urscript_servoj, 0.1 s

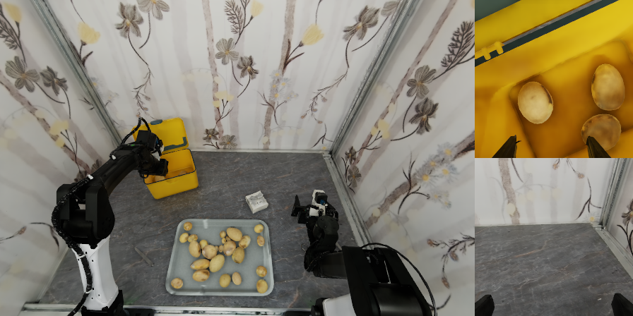R joints -2 87 12 67 4 0, 366 -327 131, 98 -10 -15, -10 -100 1, 95. L joints -1 122 104 -47 0 1, 514 293 109, 42 0 -91, -6 -100 -3, 57. Camera -44 -50 803, 68 0 -73, 1 -100 1
servoj([-0.0341, 1.5236, 0.2088, 1.1704, 0.0646, -0.0021]) # right
rq_move(0) # right
servoj([-0.0209, 2.1313, 1.8169, -0.8248, 0.0028, 0.0147]) # left
rq_move(102) # left

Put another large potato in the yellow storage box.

servoj([-0.0141, 2.1233, 1.8293, -0.8126, 0.0211, 0.0129]) # left
